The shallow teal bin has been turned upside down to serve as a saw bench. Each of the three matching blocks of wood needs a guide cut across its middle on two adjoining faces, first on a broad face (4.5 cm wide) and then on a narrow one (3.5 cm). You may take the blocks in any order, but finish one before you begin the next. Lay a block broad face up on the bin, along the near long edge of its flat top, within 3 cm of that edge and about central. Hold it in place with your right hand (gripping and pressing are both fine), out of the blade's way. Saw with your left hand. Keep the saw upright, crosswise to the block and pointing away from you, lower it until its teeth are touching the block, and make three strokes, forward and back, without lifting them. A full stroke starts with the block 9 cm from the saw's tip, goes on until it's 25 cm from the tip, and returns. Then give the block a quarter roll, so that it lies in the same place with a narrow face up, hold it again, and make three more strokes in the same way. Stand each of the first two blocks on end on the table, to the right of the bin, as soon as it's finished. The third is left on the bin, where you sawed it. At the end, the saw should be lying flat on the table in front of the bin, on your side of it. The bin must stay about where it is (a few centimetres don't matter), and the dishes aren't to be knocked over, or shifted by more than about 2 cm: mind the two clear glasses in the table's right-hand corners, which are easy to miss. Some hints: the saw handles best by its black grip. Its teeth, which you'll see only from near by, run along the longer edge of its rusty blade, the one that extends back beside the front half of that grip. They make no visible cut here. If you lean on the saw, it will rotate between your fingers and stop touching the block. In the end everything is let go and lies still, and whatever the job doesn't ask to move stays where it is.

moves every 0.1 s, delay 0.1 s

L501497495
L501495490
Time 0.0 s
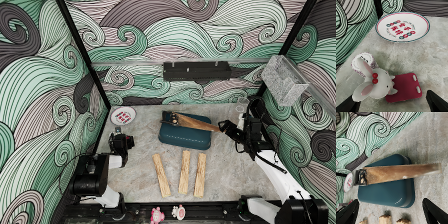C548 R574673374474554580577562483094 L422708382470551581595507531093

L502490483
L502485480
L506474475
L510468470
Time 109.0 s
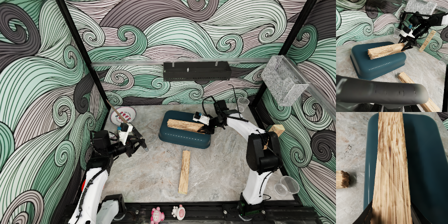C548 R543694390439575525528491596045 L466662352580525555560472425027

R486501490494494514490
R485499490494494514490
R485499490494494514490
R485499489494494514490
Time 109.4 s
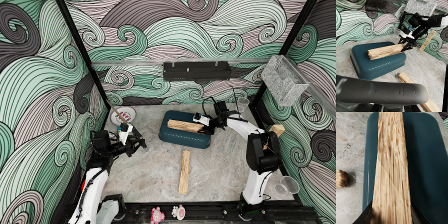C548 R543695390439575525528491596045 L466662352580525555560472425027

R485499489494494513490
R485499489494494513490
R486496489495495512490
R488494490496495511490
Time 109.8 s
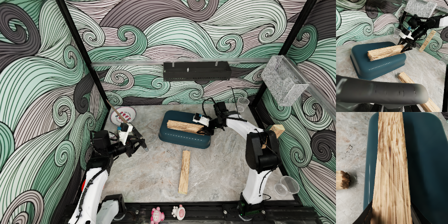C548 R542697389436574522527494596045 L466662352580525555560472425027

R489491493498496509490
R491491495498497507490
R493494496499498505490
R496495497499498503490
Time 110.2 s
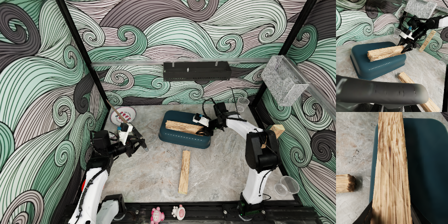C548 R540696388431570519525498597045 L466662352580525555560472425027

R497497498
R499498499
hold
hold
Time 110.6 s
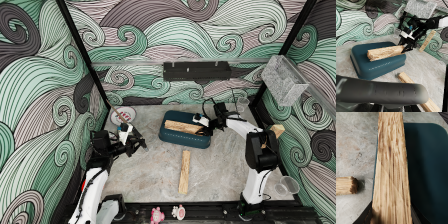C548 R539695387429568518524499597045 L466662352580525555560472425027

hold
hold
R500499502
hold
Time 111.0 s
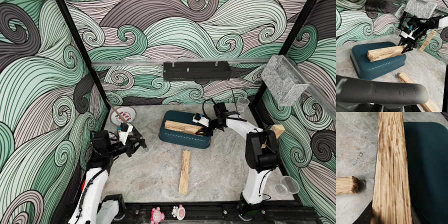C548 R539695387429568517524500597045 L466662352580525555560472425027

hold
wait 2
R501507500500500499490
R502514501500501497490
R502520501500501496490 L511501489501508500490
